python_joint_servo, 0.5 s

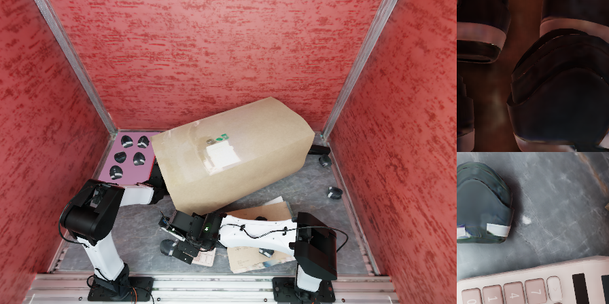R joints 74 99 72 -35 6 2, 135 88 105, 24 40 -88, 93 -36 9, 89. L joints -17 105 47 12 24 22, 385 110 30, 48 -58 -66, -77 -64 1, 68. Camera -122 -45 878, 64 -1 -77, 0 -100 1
right.servo_j([1.292, 1.728, 1.255, -0.620, 0.108, 0.038])
right.gripper.move(0.089)
left.servo_j([-0.303, 1.835, 0.827, 0.203, 0.423, 0.389])
left.gripper.move(0.068)

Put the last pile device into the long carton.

right.servo_j([1.052, 1.255, 0.823, -0.649, 0.404, 0.243])
right.gripper.move(0.090)
left.servo_j([-0.131, 1.558, 0.593, 0.127, 0.653, 0.547])
left.gripper.move(0.069)
